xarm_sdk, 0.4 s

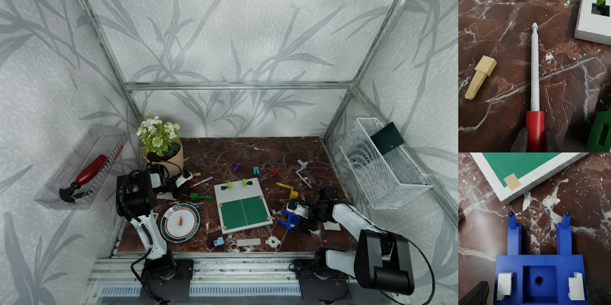R 196 -248 42, 18 48 -86, 93 -36 0, 91. L 378 275 15, 34 -66 -67, -89 -46 0, 16. Camera -125 54 902, 64 0 -77, 0 -100 -1
right.set_servo_cartesian([196.0, -248.2, 41.8, -179.9, -30.9, 68.8])
right.set_gripper_position(826)
left.set_servo_cartesian([378.1, 275.3, 15.1, 179.6, -47.9, -62.1])
left.set_gripper_position(141)

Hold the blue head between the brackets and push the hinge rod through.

right.set_servo_cartesian([197.3, -246.2, 40.6, -179.5, -31.3, 68.7])
right.set_gripper_position(832)
left.set_gripper_position(0)
